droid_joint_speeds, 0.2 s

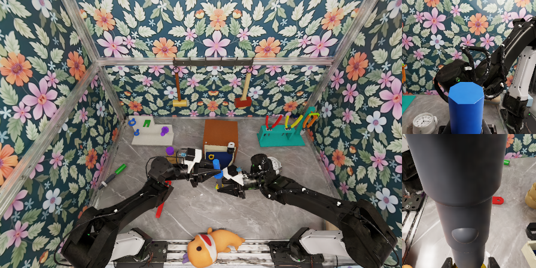R joints 36 75 37 7 -51 -22, 200 -8 173, -1 94 -34, 100 -1 -5, 29. L joints -31 71 33 57 57 -16, 203 16 313, 0 -99 15, -100 0 1, 20. Camera -119 66 889, 64 1 -77, 0 -100 -1

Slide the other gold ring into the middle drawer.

[-0.02, 0.14, -0.21, 0.34, -0.01, -0.01, 1.00, 0.01, 0.03, -0.02, 0.07, 0.02, -0.03, 1.00]
